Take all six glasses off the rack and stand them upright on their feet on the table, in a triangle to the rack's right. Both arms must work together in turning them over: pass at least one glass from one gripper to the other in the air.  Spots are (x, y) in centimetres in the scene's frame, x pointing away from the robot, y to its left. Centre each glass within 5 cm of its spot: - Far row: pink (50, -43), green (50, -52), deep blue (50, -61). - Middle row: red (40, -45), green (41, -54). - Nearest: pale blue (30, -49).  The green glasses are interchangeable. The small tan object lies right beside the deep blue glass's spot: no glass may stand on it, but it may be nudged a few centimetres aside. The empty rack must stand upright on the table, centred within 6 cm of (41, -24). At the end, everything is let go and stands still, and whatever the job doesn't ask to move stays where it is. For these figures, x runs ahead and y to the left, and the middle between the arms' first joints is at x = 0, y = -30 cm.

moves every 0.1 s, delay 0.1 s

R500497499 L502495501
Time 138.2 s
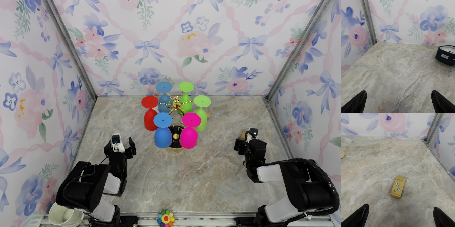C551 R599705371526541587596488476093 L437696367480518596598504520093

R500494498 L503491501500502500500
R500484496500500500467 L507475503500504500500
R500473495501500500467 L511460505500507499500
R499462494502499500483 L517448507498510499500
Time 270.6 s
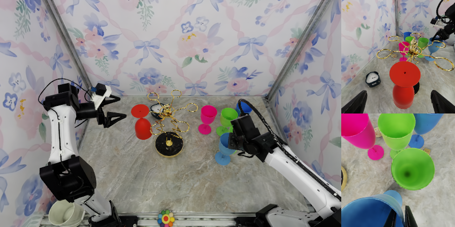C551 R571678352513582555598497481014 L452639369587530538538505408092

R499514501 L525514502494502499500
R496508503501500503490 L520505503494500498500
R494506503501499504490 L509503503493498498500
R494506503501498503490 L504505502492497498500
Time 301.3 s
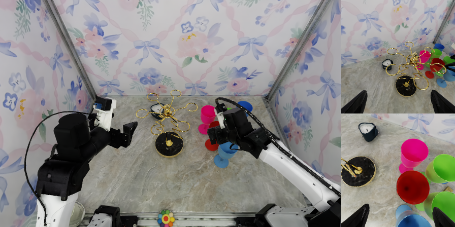C551 R553662359482569570595494530092 L461620341541534585590497457091

R544470473505495506500 L500504503
R542475473505494505500 L500504503
R540478471505493505500 L499504503
R534479470505493504500 L500504503
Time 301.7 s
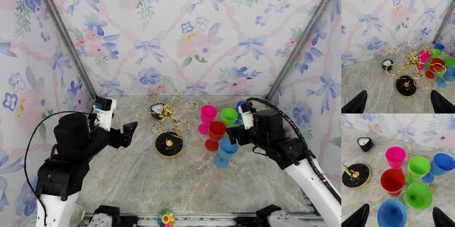C551 R570652353480561577596498526092 L461620341541534585590497457091

R530479471506493504500 L500504503
R517486476504492503500 L500504503
R507490480503492502500 L499504503
R496496486500491501500 L500504503
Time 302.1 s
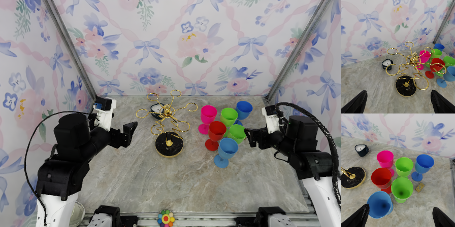C551 R582646347480555581597499525092 L461620341541534585590497457091

R492498489500492501500 L500504503
R494498491500494501500 L499504503
R495497493500496501500 L500505503
R496497493500497500500 L500504502
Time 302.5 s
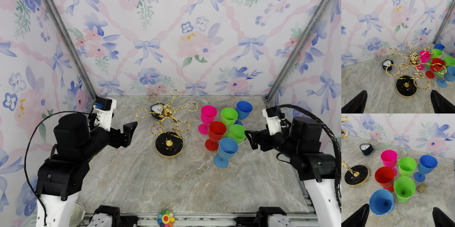C551 R580646346476555580596500529092 L461620341541534585590498457091

R496498493500497500500 L500505502
R497497493 L500505502
R498497493 L500505502
R498497493 L500504502
R497497493 L500504502
R497497493500497501500 L500504502
R497497493 L499504502
R497497493 L500504502
R497497494 L500504502
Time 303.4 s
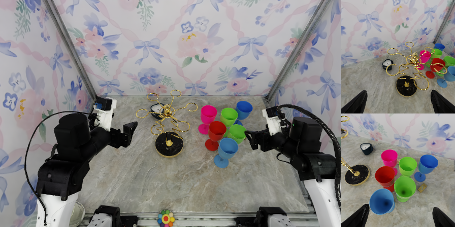C551 R580646346475555580596500529092 L461620341541534585590498457091

R497497494 L500504502
R497496494 L500504502
R497496495 L500504502
R498496495 L500503502
